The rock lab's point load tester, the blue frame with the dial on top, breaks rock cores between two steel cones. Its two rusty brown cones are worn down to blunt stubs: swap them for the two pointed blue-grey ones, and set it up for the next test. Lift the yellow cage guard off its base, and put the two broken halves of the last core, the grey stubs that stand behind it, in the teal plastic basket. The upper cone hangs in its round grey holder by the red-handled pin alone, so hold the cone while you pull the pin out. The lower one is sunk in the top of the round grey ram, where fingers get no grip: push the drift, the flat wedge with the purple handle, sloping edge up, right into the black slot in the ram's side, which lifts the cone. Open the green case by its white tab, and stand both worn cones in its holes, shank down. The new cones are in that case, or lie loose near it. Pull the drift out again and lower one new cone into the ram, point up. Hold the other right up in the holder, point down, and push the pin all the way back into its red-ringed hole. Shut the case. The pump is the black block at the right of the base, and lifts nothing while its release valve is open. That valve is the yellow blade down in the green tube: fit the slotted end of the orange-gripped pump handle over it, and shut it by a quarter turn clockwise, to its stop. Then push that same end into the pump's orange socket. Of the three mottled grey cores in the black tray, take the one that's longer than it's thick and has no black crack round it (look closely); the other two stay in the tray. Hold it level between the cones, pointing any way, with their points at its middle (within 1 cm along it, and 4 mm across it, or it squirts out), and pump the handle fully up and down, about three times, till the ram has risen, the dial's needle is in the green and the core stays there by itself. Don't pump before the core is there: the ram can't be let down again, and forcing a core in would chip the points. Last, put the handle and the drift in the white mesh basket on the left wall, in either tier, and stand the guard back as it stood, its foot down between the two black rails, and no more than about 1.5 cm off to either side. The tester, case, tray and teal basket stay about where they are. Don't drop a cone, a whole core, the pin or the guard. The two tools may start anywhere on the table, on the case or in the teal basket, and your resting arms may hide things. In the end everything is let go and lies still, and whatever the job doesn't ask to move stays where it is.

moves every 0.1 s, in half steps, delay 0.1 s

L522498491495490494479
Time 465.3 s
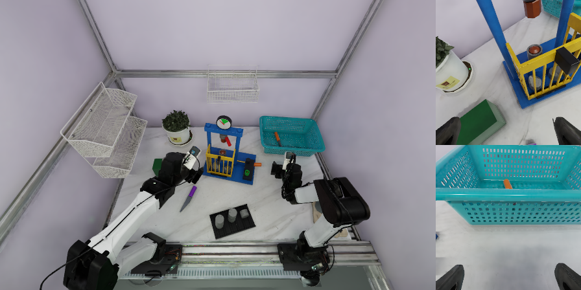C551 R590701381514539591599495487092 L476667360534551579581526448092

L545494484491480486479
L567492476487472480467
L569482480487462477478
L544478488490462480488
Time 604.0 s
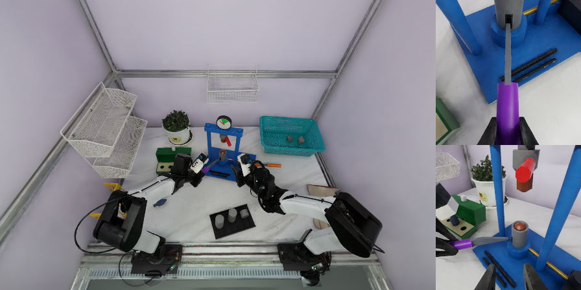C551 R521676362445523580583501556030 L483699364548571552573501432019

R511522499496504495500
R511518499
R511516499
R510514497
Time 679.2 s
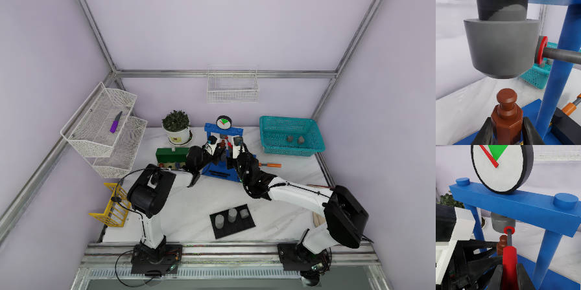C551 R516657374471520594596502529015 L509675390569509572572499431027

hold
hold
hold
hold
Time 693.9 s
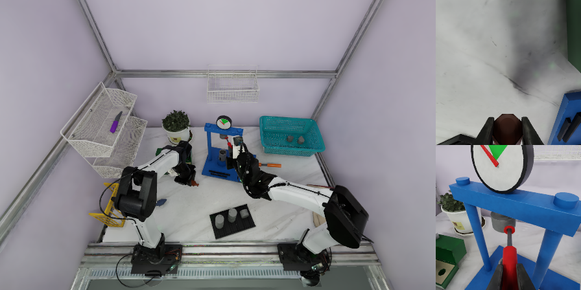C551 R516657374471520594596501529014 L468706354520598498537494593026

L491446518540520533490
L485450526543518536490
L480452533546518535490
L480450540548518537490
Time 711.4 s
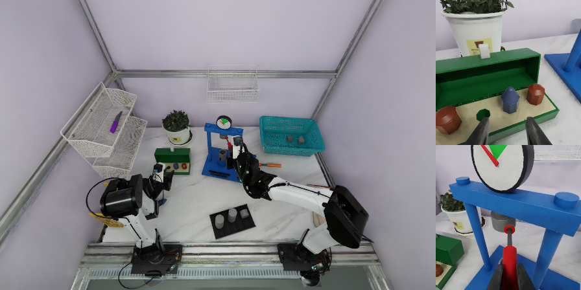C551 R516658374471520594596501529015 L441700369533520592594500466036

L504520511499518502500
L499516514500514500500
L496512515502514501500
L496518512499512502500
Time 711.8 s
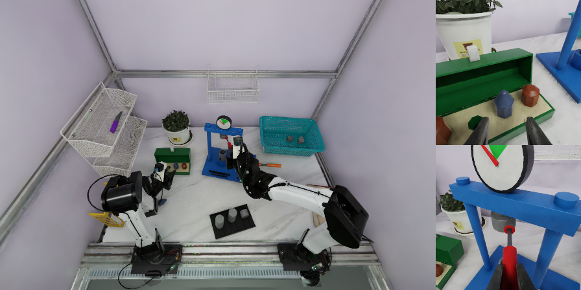C551 R516658374471520594596501529015 L442701371541519589591500458036

L496516509499510502500
L496516502497508500500
L497516498496504499500
L495518496496502499500
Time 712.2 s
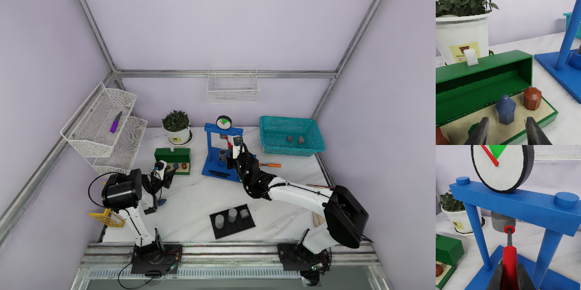C551 R516658374471520594596501529015 L442701373545518588589501454036

L497516498
L495516496
L496510499
L496506499
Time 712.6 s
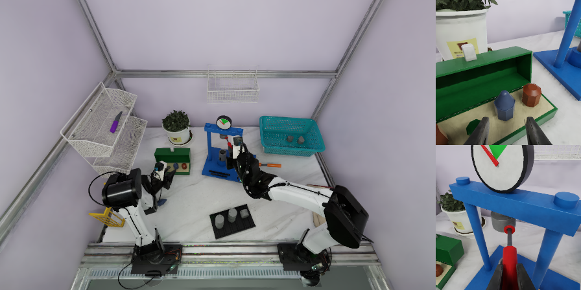C551 R516658374471520594596501529015 L442702372545519587589500454036

hold
hold
hold
hold
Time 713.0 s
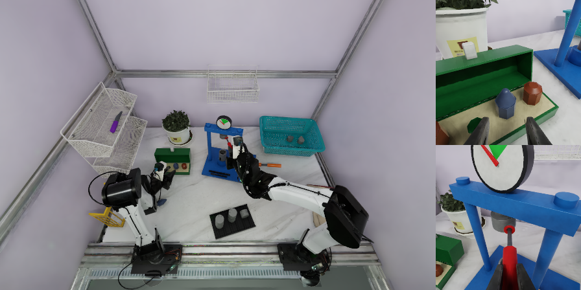C551 R516658374471520594596501529015 L442703372546519587589500454036

L506506512
L512512524
L513510523
L515506524
L513500523
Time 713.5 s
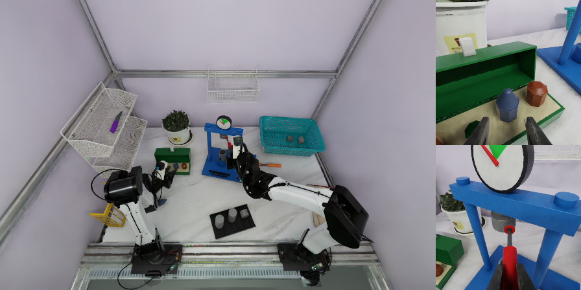C551 R516658374471520594596501529015 L443705375546520586588500453036

L512500527
L507500520
L507498518
L508496516
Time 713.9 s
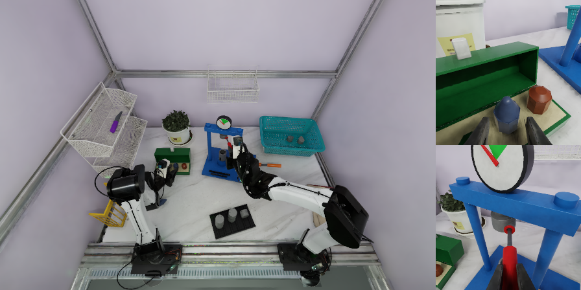C551 R516658374471520594596501529015 L444706378546520586588501453036

L511496519
L513498520
L511500519
L507500513
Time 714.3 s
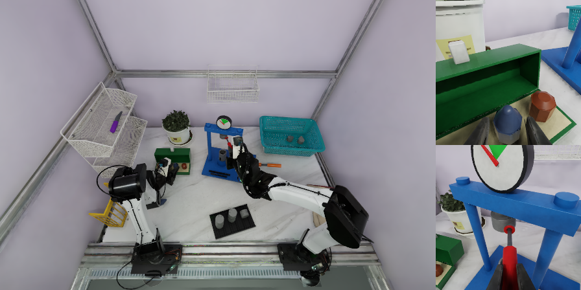C551 R516658374471520594596501529015 L445706380546520586588501453036

L504498508
L502496504
L502496504
L503496502
L505496504
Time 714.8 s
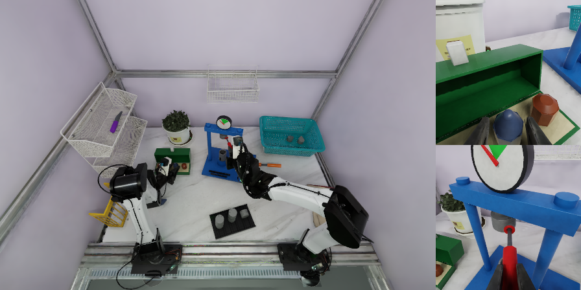C551 R516658374471520594596501529015 L445707381546520587588501453036

L503496502
L503496502
L499496502
hold
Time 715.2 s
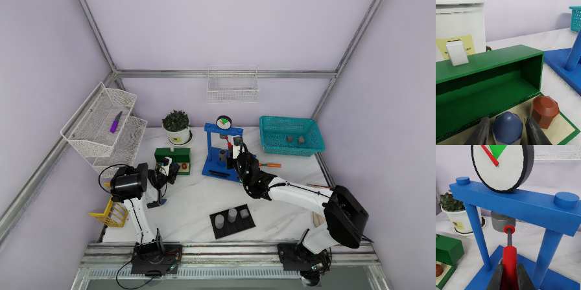C551 R516658374471520594596501529015 L446707381545520587589500454036

hold
hold
hold
L501500498500502500492
L501500498500502500492
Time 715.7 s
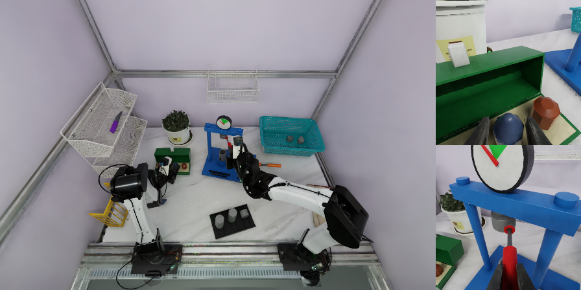C551 R516658374471520594596501529015 L446706382545519587589500454034

L501500498500502500484
L501500498500502500484
L500500500500502500484
L500500500500502500492
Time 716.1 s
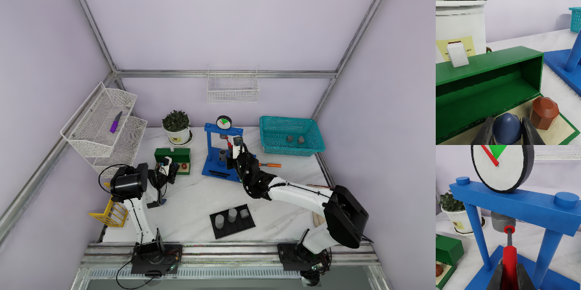C551 R516658374471520594596501529015 L446706382545519587589500454027

L500500500500502500492
L502500501500502500492
hold
hold
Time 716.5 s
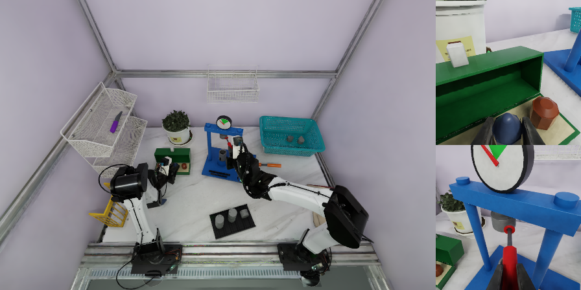C551 R516658374471520594596501529015 L446706382545519587589500454027

hold
hold
hold
L499468502506500502490
L499434504512500504490
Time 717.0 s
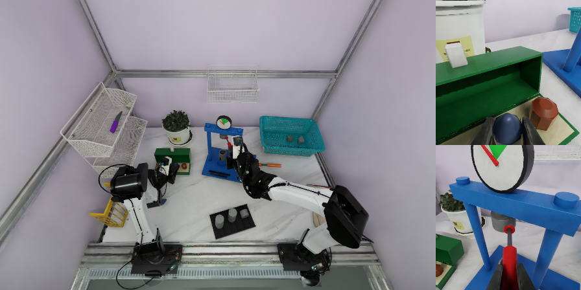C551 R516658374471520594596501529015 L446706382546519587588500453027

L500424503510500503490
L500420503513500503490
L499430502510500503490
L498442499
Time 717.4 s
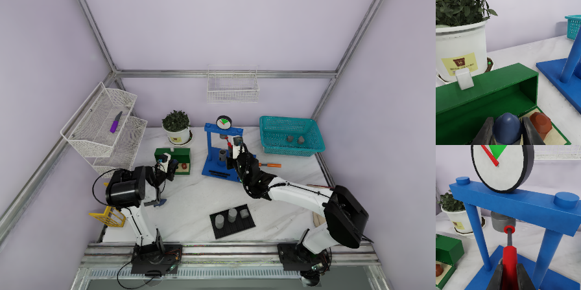C551 R516658374471520594596501529015 L446698382546517587588502453027

L516414495504500501490
L536382492508500499490
L563364490511502499490
L580368491511500496490
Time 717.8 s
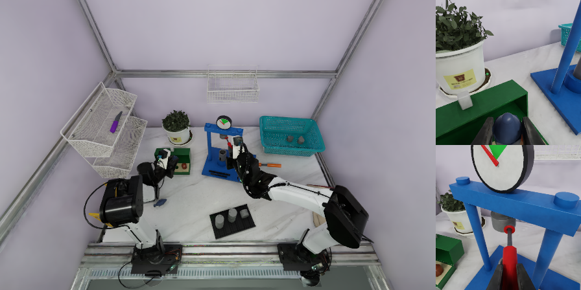C551 R516658374471520594596501529015 L450685380548515586587503451027

L576406493502498494490
L566438496498492493490
L558454499498490493490
L535464504499488494490
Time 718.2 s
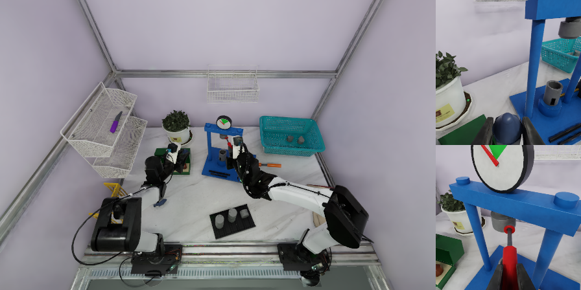C551 R516658374471520594596501529015 L466671378554512583583504445027

L538468509502488494490
L547472514504488495490
L566476516504490495490
L553478516504490495490
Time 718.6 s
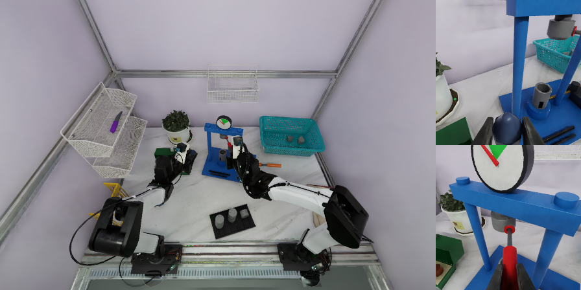C551 R516658374471520594596501529015 L476672377555515582583501444027

L547478521506488495490
L550472523510486493490
L565466524513488493490
L553456520516490492490
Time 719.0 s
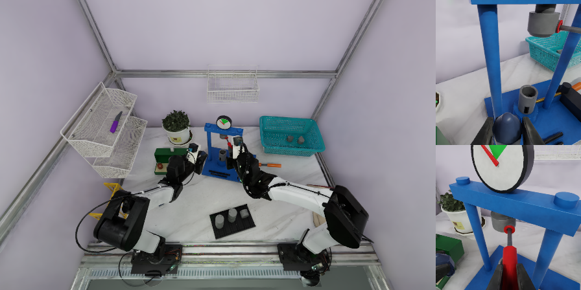C551 R516658374471520594596501529015 L488675377555519581583499444027

L548450529520490490490
L551448539523488487490
L562452547523490487490
L553454536521492486490
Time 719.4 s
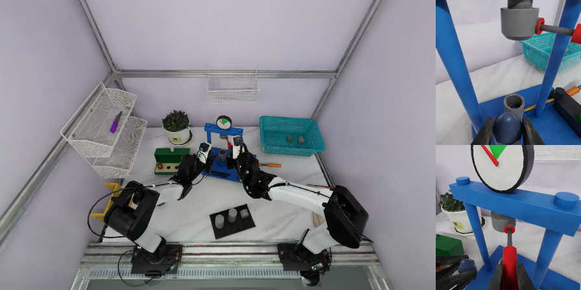C551 R516658374471520594596501529015 L497676379556519581582500443027

L533456536520490487490
L516458542520488487490
L506456538518490486490
L509460534517492488490
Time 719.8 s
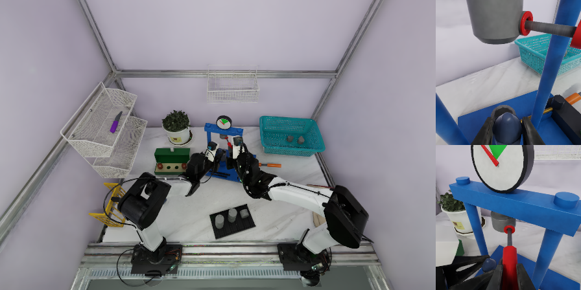C551 R516658374471520594596501529015 L505678384557517581582501442027

L510460530517492488490
L512460534517492488490
L508458526517492488490
L506458522516492489490
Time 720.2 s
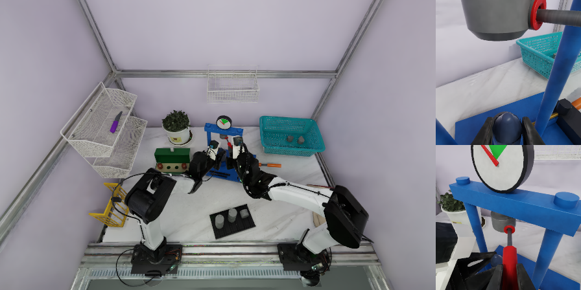C551 R516658374471520594596501529015 L507680387556516581582501443027

L504458521516494489490
L507462523514494488490
L509466524514494488490
L507468523513494490490
